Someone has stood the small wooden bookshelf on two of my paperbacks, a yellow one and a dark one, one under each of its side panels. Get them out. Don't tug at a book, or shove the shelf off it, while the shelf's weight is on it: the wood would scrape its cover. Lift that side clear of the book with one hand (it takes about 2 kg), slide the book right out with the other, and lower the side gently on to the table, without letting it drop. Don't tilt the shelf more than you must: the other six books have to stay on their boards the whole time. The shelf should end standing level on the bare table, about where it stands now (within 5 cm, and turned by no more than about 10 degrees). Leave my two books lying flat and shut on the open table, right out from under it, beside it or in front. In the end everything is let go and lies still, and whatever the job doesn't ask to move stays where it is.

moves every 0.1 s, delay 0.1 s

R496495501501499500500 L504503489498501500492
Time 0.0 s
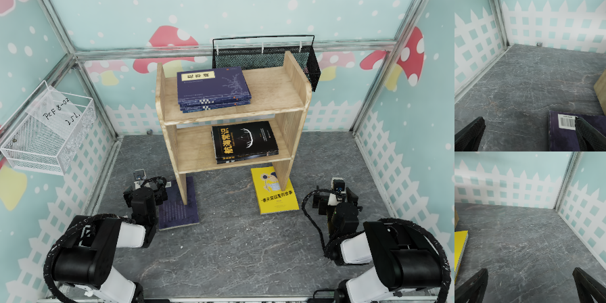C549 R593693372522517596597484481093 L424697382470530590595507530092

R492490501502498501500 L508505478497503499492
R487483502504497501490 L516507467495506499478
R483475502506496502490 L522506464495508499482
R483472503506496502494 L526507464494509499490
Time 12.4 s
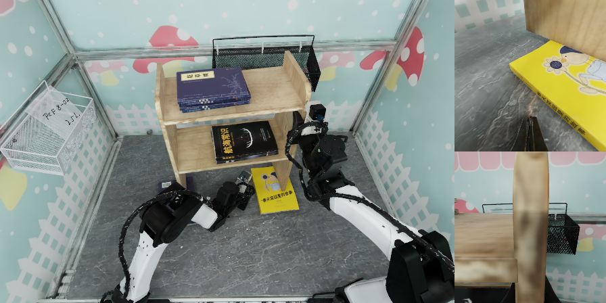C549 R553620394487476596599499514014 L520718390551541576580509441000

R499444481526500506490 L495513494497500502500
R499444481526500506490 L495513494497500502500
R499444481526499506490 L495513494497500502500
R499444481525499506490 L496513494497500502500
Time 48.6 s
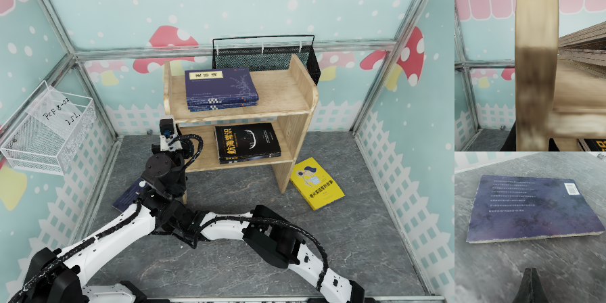C549 R441714362440557556561488578001 L463622382487480597599505514013

R519456487504500509500 L483468480519502492490
R517451489505501510515 L482471479519502491490
R521457489504501510519 L482472479519501491490
R522468491503501507511 L484470478519501491490
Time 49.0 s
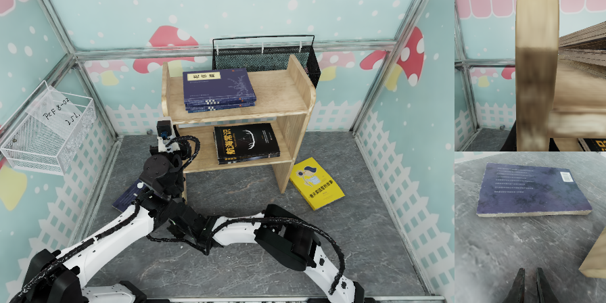C549 R450710356439557555560488579018 L461623382488480597599503513013

R525469491503502507525 L484469478519501491490
R526466490504502508525 L484469479519501492490
R523469491503502507513 L484468479519501492490
R522462492503502507515 L486470480518501492490
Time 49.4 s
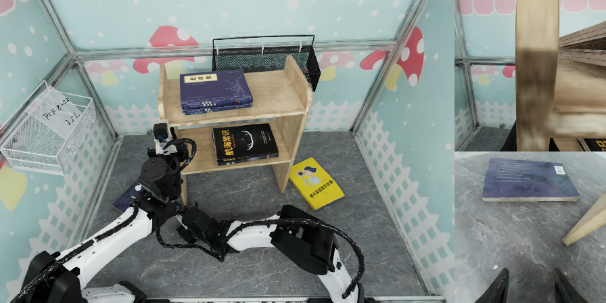C549 R461708350439557555560488579047 L459625382488480597599502513013

R522458492504502508515 L488472481517501493490
R520464493503502506508 L488471481517500493490
R520460493503502506500 L489478484514499494490
R519458493503502505500 L491486487511499495490
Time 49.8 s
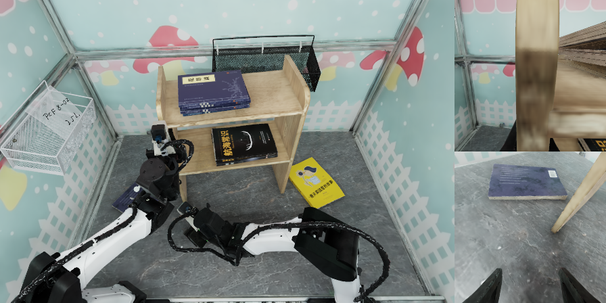C549 R468700346437554555560489579062 L458626382488480597599501513013

R519466494502502503500 L491488488510499495490
R517470495501503502500 L492501492505498497490
R514478497 L492511495501497498490
R515486496 L493519497499497499490
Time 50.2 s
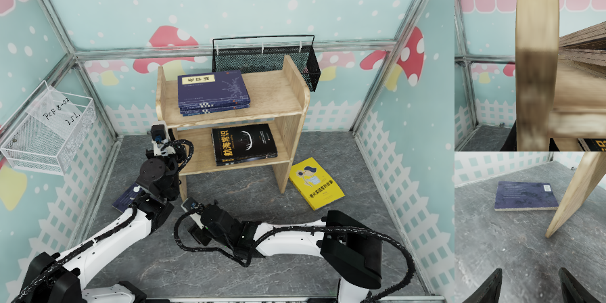C549 R472689344435550556561490579062 L458626382487480597599500513013

R512491498 L493525499496496500490
R508493500 L493531500494496500490
R506495501 L493535500493495501490
R505495502 L493538501491495501490
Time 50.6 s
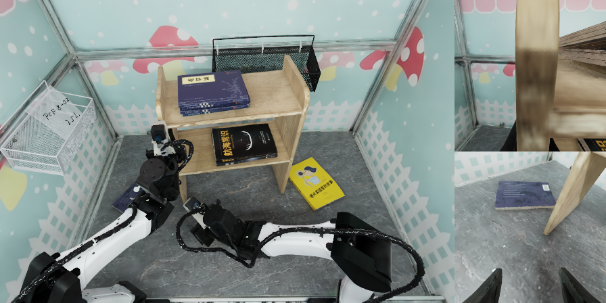C549 R474687343435551556561490579062 L458626382487480597599500513013

R504494502 L493541502490495501490
R504494502 L493544502489495502490
R503494502 L493547503488494502490
R502495501 L493550503487494503490
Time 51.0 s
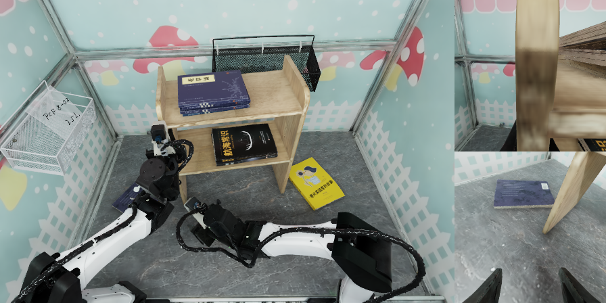C549 R474687343436552557561490578062 L458626382487480597599500513013

R501498501 L493552504487494503490
L493552504487494503490
L493551504487494503490
L493551504487494503490
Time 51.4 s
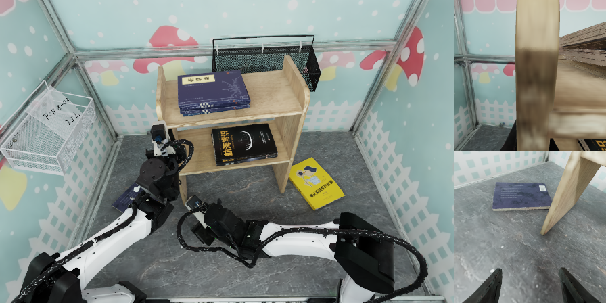C549 R475686343436551558562490577062 L458626382487480597599500513013

L493552504487494503490
L493552504487494503490
L493552504487494503490
L493551504487494503490
L493551504487494503490
L493551504486494504514
L493550503486494505510
L493550502486494505540
L493550501486494505531
L495547494487495506517
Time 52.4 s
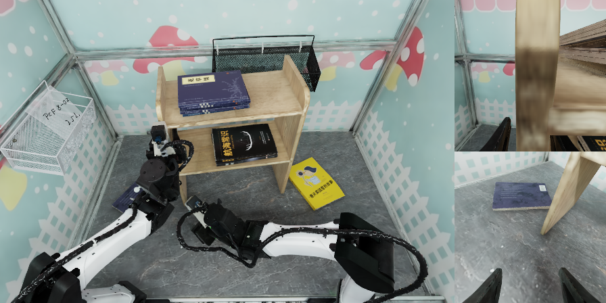C549 R475686343436551558563490577062 L458627382487481597599500513046

L497543486488495506500
L499540473489496506500
L500537464490495507500
L498537469489494508500
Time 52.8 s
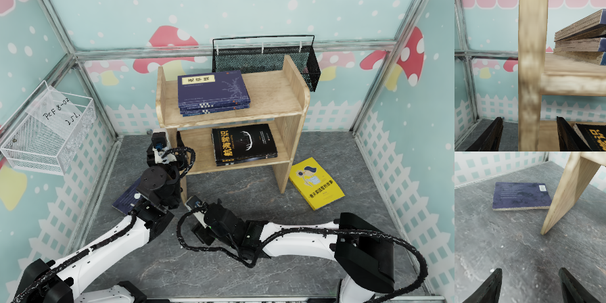C549 R475686343436551558563490577062 L460628376488482598599499512054

L497533470489493510500
L498532470488492511500
L498535476488493512500
L497520482491494510500
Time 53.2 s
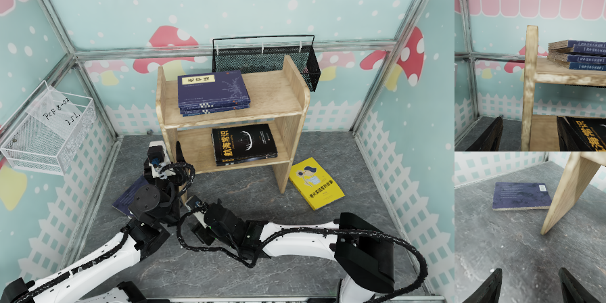C549 R475686343436551558563490577062 L461625363489480597599496510054

L497507487493494509500
L501493487496496507500
L504480485498498505500
L502492492497497506500
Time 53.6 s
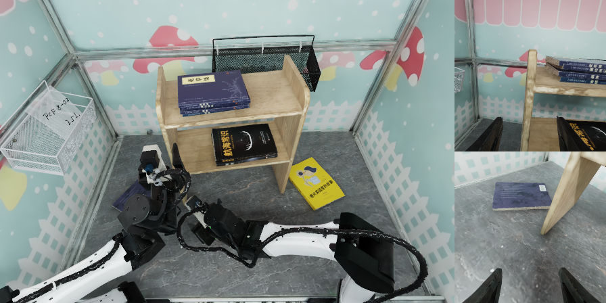C549 R475686343436551558563490577062 L461617356489476597599493510054

L501511500494496509500
L503528508491495511500
L505532510490495512500
L505532510490495511500
